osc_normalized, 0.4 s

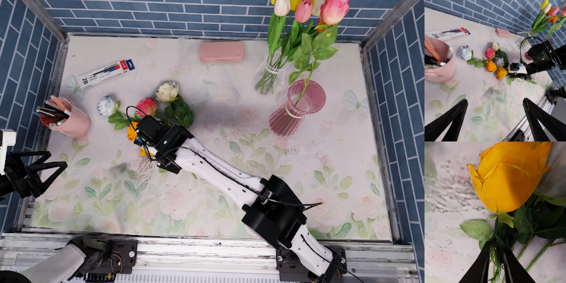R 286 112 30, 6 16 -98, 95 -32 1, 20. L 236 380 196, 59 -59 -54, -35 -80 49, 92. Camera 146 -9 747, 26 0 -96, 3 -100 1

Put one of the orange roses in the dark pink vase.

[0.000, 0.002, 0.001, 0.000, 0.000, 0.000, 0.59, 0.000, 0.000, 0.000, 0.000, 0.000, 0.000, -1.00]
